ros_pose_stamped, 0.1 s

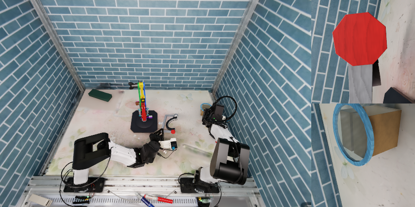R 388 -398 136, 77 -12 -62, -61 12 -78, 33. L 257 -107 140, 91 -40 -14, -23 -19 -95, 12. Camera -151 -63 861, 65 -1 -76, 0 -100 1
right_pose: {position: {x: 0.3878, y: -0.3983, z: 0.1362}, orientation: {x: -0.577, y: 0.691, z: -0.328, w: 0.287}}
right_gripper: {position: 0.0329}
left_pose: {position: {x: 0.2565, y: -0.1075, z: 0.1403}, orientation: {x: -0.496, y: 0.570, z: -0.592, w: 0.280}}
left_gripper: {position: 0.0118}

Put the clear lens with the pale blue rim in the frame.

right_pose: {position: {x: 0.3862, y: -0.4117, z: 0.1484}, orientation: {x: -0.550, y: 0.683, z: -0.373, w: 0.302}}
right_gripper: {position: 0.0340}
left_pose: {position: {x: 0.2605, y: -0.1068, z: 0.1394}, orientation: {x: -0.504, y: 0.560, z: -0.595, w: 0.281}}
left_gripper: {position: 0.0000}
